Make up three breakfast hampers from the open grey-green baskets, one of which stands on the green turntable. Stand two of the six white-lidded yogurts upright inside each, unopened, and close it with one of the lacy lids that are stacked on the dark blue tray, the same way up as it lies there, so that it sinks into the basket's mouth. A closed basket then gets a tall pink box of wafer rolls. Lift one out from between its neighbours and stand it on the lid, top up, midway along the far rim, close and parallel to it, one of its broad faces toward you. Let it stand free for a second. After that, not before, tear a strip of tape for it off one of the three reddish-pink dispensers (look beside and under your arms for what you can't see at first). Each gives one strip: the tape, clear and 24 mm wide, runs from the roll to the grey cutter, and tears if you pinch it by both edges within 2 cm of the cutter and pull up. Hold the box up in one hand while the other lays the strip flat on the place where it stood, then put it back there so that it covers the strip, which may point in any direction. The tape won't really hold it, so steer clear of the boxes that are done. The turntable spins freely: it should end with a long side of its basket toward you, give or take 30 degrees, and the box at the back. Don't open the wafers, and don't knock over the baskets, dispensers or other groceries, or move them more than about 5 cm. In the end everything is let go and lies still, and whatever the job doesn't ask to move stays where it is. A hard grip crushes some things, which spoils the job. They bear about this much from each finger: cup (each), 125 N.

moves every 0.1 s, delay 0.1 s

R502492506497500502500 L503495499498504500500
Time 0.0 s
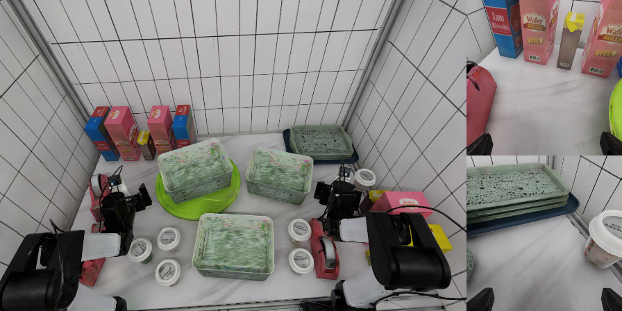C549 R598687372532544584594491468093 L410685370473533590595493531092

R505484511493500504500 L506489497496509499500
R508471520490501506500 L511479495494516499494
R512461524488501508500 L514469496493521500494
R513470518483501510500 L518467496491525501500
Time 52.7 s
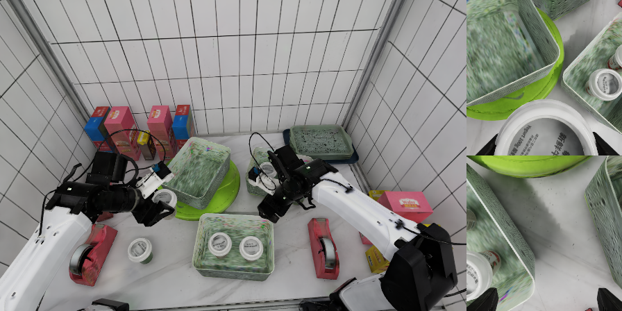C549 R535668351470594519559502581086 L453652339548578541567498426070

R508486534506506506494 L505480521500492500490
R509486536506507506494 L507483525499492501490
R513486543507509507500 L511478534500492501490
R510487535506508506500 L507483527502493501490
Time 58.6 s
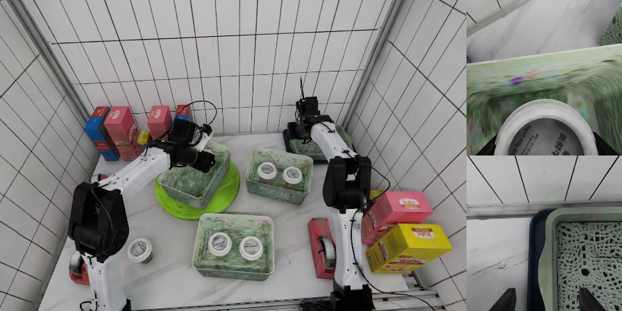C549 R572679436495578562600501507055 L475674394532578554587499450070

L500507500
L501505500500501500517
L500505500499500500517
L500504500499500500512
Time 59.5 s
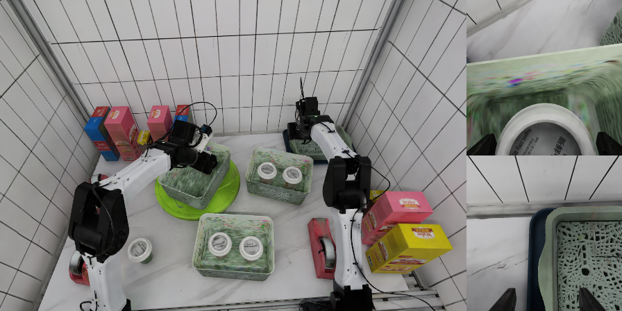C549 R572679436495578562600501507055 L475674394532577555587499450086

R501512511 L496464493
R501516513 L492457489
R502517513 L488461481497499501500
R502514511 L483471472496498502500
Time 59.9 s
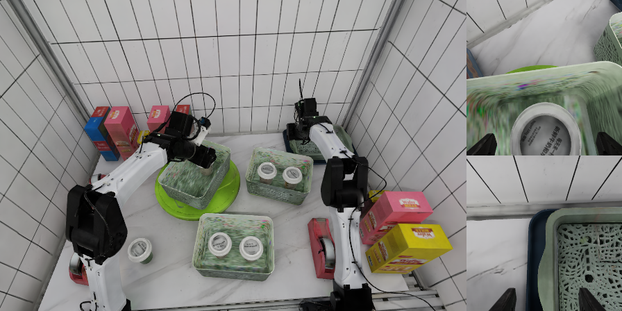C549 R571683438495579561600501507055 L475664393532577555587499450086

R502511509 L477479466495497502500
R502510507 L472488461494496503500
R502506507 L477499470494497503500
R502509505 L476505471494497503500
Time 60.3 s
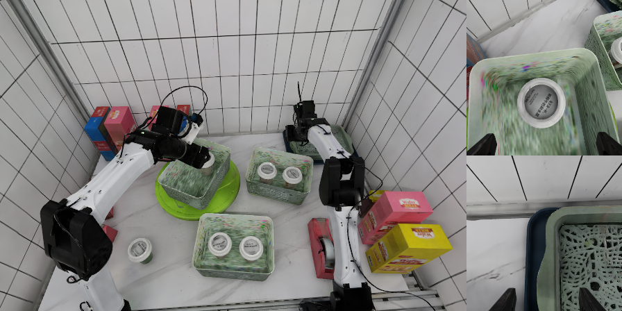C549 R571686440495579561600501507055 L470654383532577555587499451086

R502513504 L474509469494496503500
R502516503 L470510463493496504500
R502516502 L477504472495496503500
R503517501 L477502473496496502500
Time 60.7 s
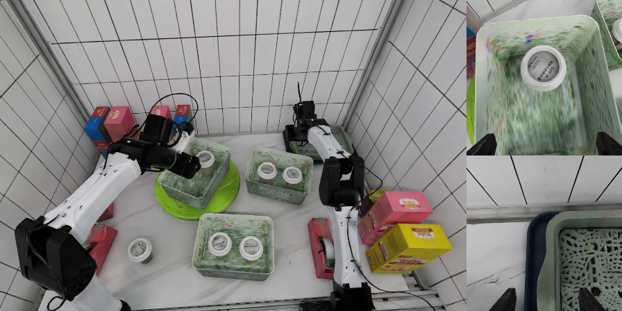C549 R571686441495578563600501507055 L464654373529580553589499454086

R502517501 L476507470496496502500
R502518501 L470513463494496503500
R502515501 L477510472495497503500
R502513501 L478510473495497503500
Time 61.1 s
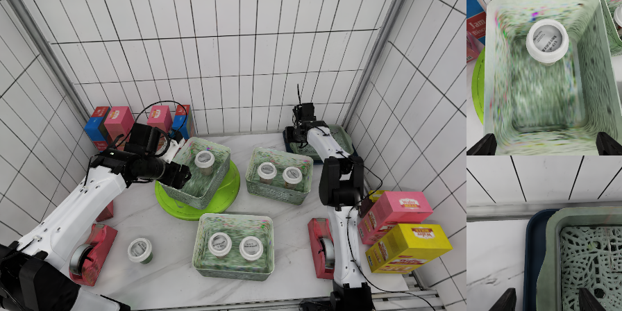C549 R571688441495578563600501507055 L457653363527580553590499457086

R502514501 L478515471495497503500
R502514500 L473521464493497503500
R502513501 L478516472495497503500
R502513500 L479515473495498503506
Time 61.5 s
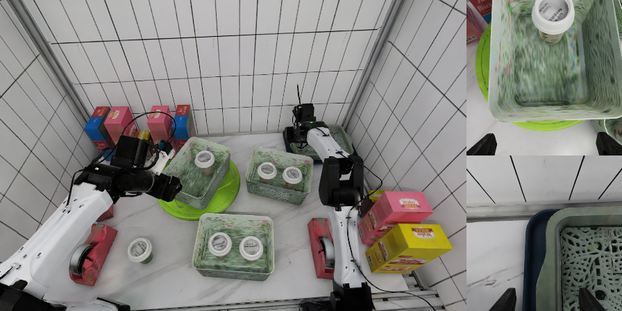C549 R571689441495578563600501507055 L451655354524582553592499460086

R502511500 L479520472494498503506
R502511500 L475527465492498504500
R502512500 L481522472494499504500
R502511500 L482521472494500504500
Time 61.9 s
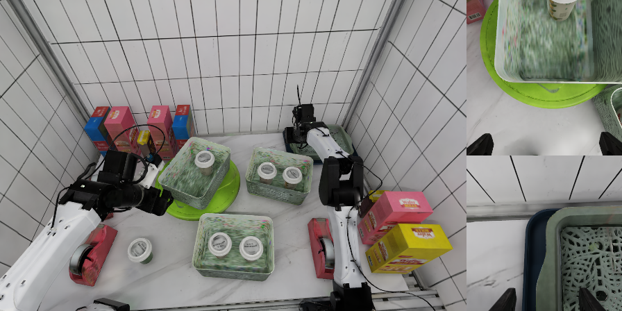C549 R571690441495578563600501507055 L445658345521583552593499464091

R502509500 L481523472493499504500
R502504500 L476529466492498504500
L482523472493499504500
R500497500 L482523471492500503500
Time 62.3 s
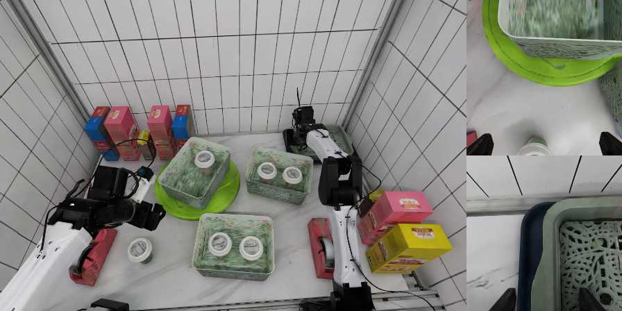C549 R572693441496579561600501506055 L439663336518585550595499467091

R500497500 L482525471492500503500
R499497500 L479530466491500503500
R499497500 L486525470491501503500
R499497500 L490521474492502502500
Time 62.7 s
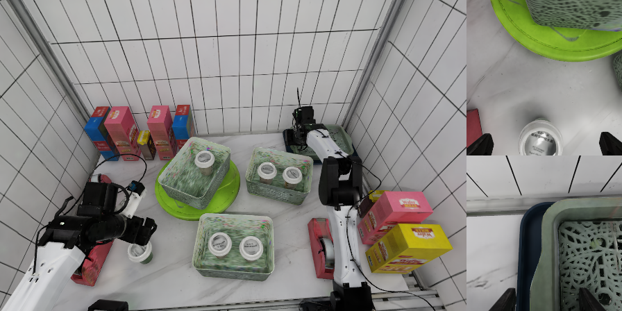C549 R572693441496579561600501506055 L433668327514587548596501471091

R500497500 L492519477492503501500
R500497500 L491521477492502501500
R500497500 L493518479492502501500
R499497500 L496516482492503500500
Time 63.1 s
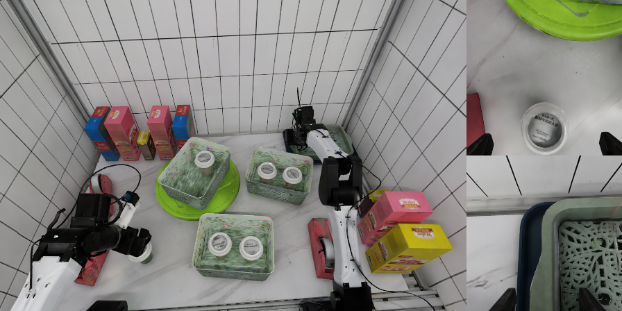C549 R572693441496579561600501506055 L430672322511588546596502473091

R500497500 L497515484493503500500
R500497500 L497514485493503500500
R500497501 L498514485493503499500
R500497501 L498512486493502499500
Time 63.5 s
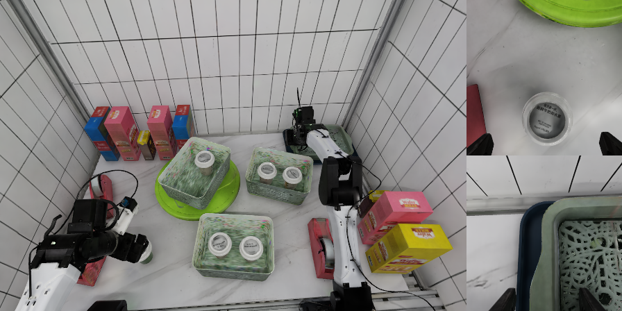C549 R572693441496579561600501506055 L428674319510589545596502473091

R499497501 L499513486493502499500
R500497501 L501512487494503499500
R500497501 L502510489494503499500
R500497501 L502509491494503499500
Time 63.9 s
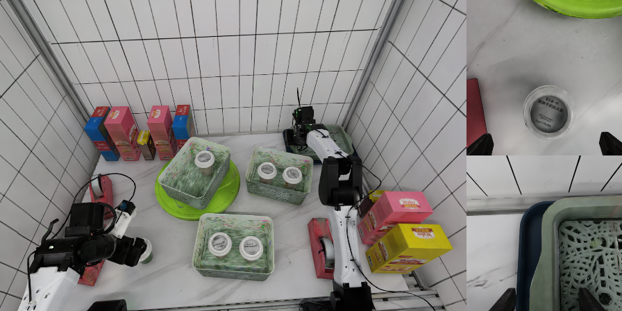C549 R572693441496579561600501506055 L427675317510589544596502474091

R500497501 L503508493494503499500
R500497501 L503508493494502499500
R500497501 L503508493494502498500
R500497501 L502507494495502499500
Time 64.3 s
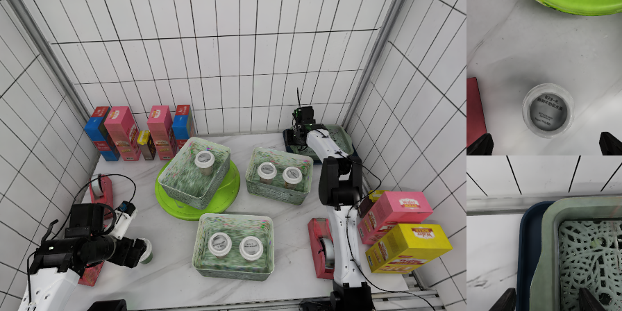C549 R572693441496579561600501506055 L427675316510590543596502473091

R500497501 L502505496497502499500
R500497501 L501503497
R500497501
R500498500
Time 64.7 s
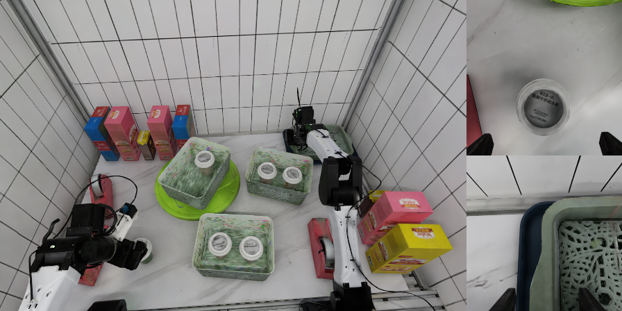C549 R572693441496579561600501506055 L427677315512591540596500471091

hold
hold
hold
R500501500499500500488
R500502500499500500488
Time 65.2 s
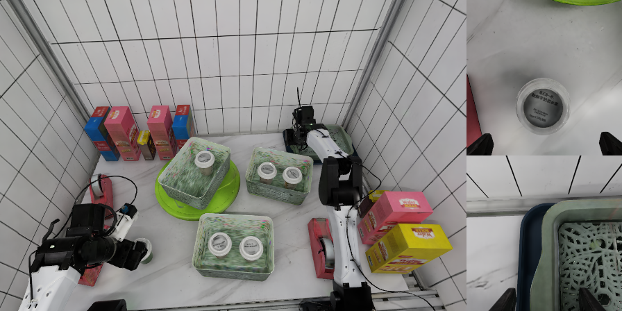C549 R572693441496579562600501506052 L427677315512591540596500471091

R500502500500500500460
R500505499499500500460
R500506498499500500474
R500506498499500500479
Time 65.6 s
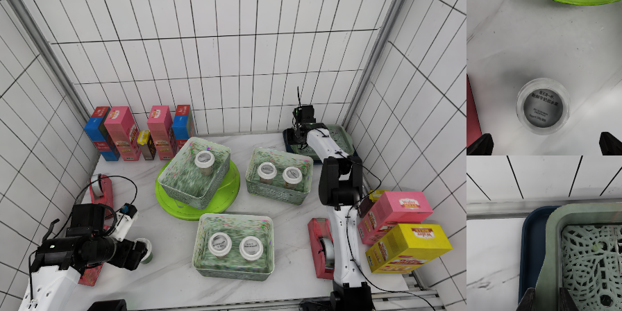C549 R572692441495578562600501507022 L427677315512591540596500471091

R500506498499500500479
R500505498499500500479
R500493496 L500506502
R500480493 L501511503
R495467489 L501517505
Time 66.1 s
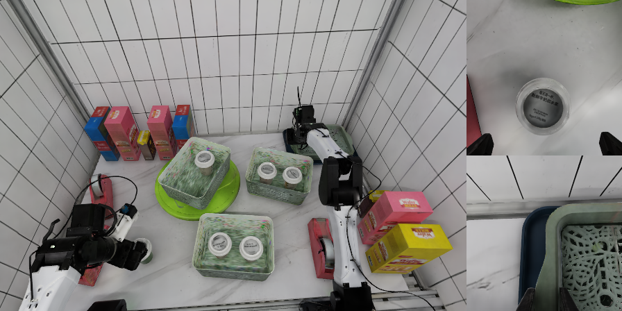C549 R572692441495578562600501507022 L427678315512591539596500471091

R491454485 L501518508
R489445485 L502516510
R482441485502501500490 L502515511
R472443484503502499490 L502515512503500500500
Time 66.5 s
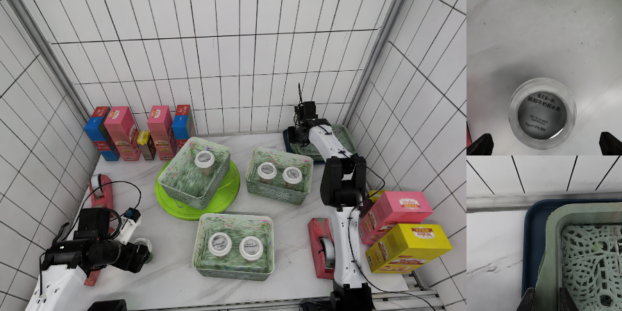C549 R572685437495581559600501507022 L427684315512592537596499471091

R466449482503503499490 L501515511503499500500
R462457479502504500490 L501514511503499500500
R464464476501505500490 L502511511503499500500
R469472475500507500490 L502510510503499500500
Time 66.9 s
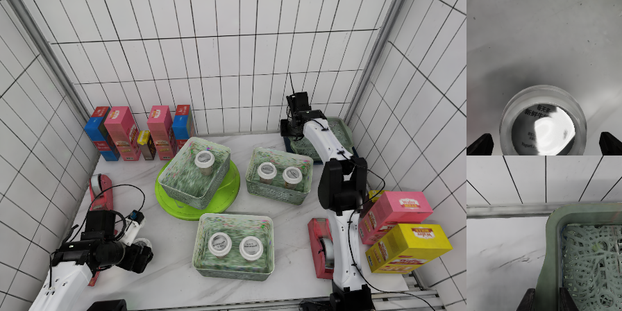C549 R561672432495579561600501507022 L428690316513592536595499470091

R471478473499509499490 L502508509503499500500
R470482471499510499490 L501506508503499501500
R470483470500511499490 L501504507503499501500
R470485469501512499490 L500502506
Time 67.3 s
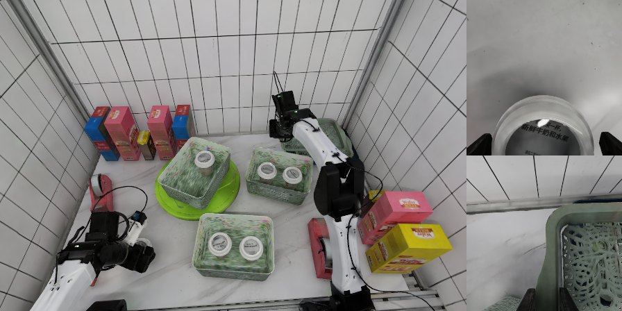C549 R550667424498580561600501502022 L428694318513592537595499470091

R470485469501513499490 L499501504
R473486470502514499490 L498499504
R473489471502514499490 L498500503
R473492469501514499490 L498500503
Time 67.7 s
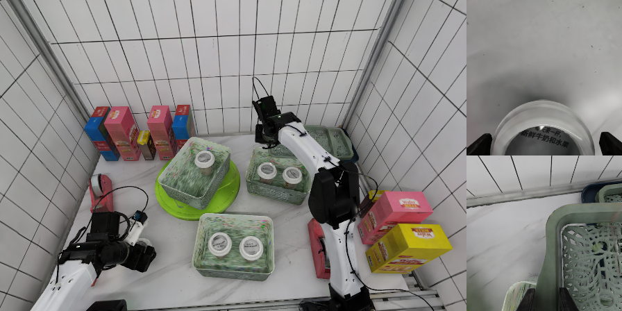C549 R538665415503580560600500495022 L428694318513591538595499469091

R474493470501513499490 L499500502
R476497471501513498490 L499500502
R480499473502512498490
R485500476502511498490
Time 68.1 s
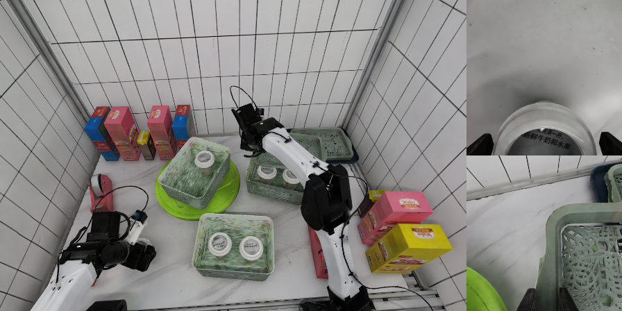C549 R526665406507580560599501487022 L428694319512591539595500470091

R490500480501510498490
R496500486502508498490
R501502491502507498490
R503505493502506497490
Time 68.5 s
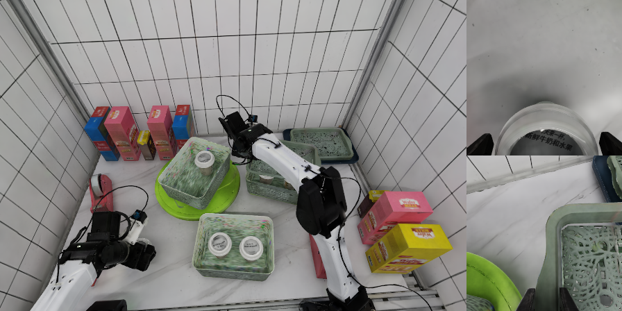C549 R521668400511580559598500481022 L428694319512591539596500471091

R502502496503505498490
R499500497503503498490
R498499497503503498490
R498499497503503498490
